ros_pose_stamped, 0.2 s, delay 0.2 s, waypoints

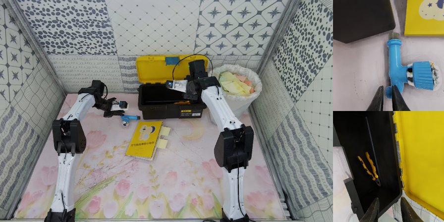R 565 -160 224, 67 20 -72, 74 -13 65, 31. L 560 180 41, 18 -60 -78, -95 9 -30, 11. Camera -111 -64 884, 63 0 -78, 0 -100 0
right_pose: {position: {x: 0.5651, y: -0.1598, z: 0.2241}, orientation: {x: 0.674, y: 0.636, z: 0.336, w: 0.168}}
right_gripper: {position: 0.0313}
left_pose: {position: {x: 0.5604, y: 0.1800, z: 0.0411}, orientation: {x: 0.598, y: -0.729, z: 0.308, w: 0.128}}
left_gripper: {position: 0.0111}

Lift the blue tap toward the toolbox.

right_pose: {position: {x: 0.5337, y: -0.1414, z: 0.2251}, orientation: {x: 0.746, y: 0.523, z: 0.412, w: 0.032}}
right_gripper: {position: 0.0405}
left_pose: {position: {x: 0.5570, y: 0.1842, z: 0.0225}, orientation: {x: 0.606, y: -0.727, z: 0.292, w: 0.138}}
left_gripper: {position: 0.0100}
